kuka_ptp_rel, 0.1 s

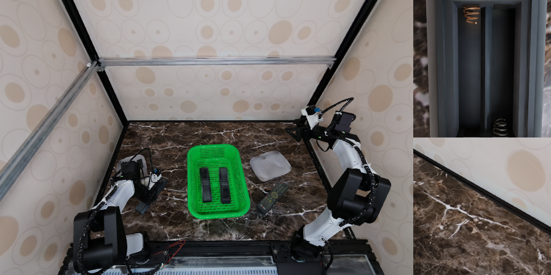R joints -22 97 81 -23 -57 -35, 455 -339 274, 71 62 -34, 66 -75 0, 75. L joints 10 75 36 -39 11 39, 230 313 42, 24 -15 -96, -50 -87 1, 47. Camera -129 65 881, 65 -1 -76, -1 -100 1

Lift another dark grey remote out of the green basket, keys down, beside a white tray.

R: GRIP(75.0)
L: PTP_REL {A1 0.13, A2 0.40, A3 -0.79, A4 1.10, A5 -0.06, A6 -0.13}
L: GRIP(3.4)
